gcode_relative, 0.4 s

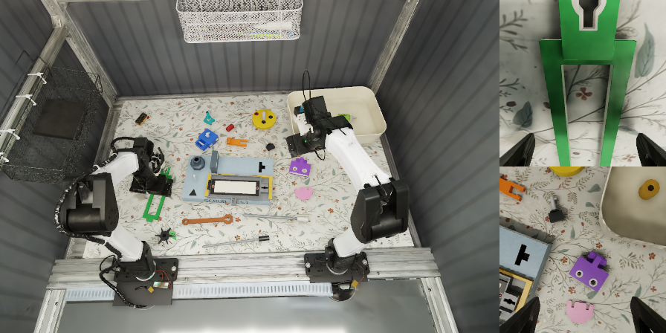R 353 -218 165, 41 12 -90, 29 -96 0, 86. L 268 304 22, 0 0 -100, -18 -98 0, 89. Camera -182 -48 959, 50 1 -86, -3 -100 -3

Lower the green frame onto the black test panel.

T1 G91 G1 X0.0 Y0.0 Z0.0 A0.0 B0.0 C0.0 S86.6
T2 G91 G1 X0.3 Y-1.2 Z-5.6 A0.0 B0.0 C0.0 S90.0
